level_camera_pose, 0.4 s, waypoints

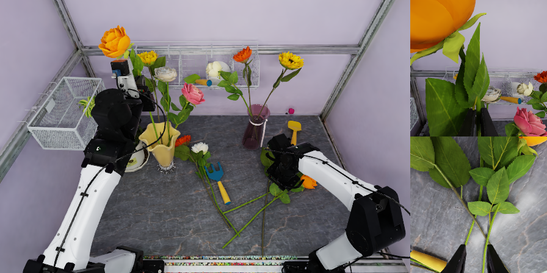R 274 787 423, 3 99 15, 69 9 -72, 26. L -179 384 526, 6 -8 100, 100 -4 -6, 4. Camera 889, 0 77 64, 100 0 0
R569697356503599515569509428026 L455596382506492600600496494004

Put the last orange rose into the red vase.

R569699351501600503562502422026 L456590383512476596599502488000
